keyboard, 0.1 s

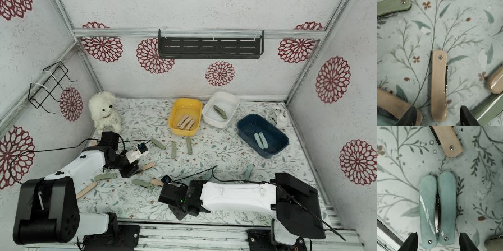R -37 741 213, -21 95 24, 73 -2 68, 46. L -235 741 371, 41 87 26, 54 0 -84, 46. Camera 792, -1 77 63, 100 1 0

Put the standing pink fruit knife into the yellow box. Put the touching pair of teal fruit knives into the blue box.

R> f2 z3
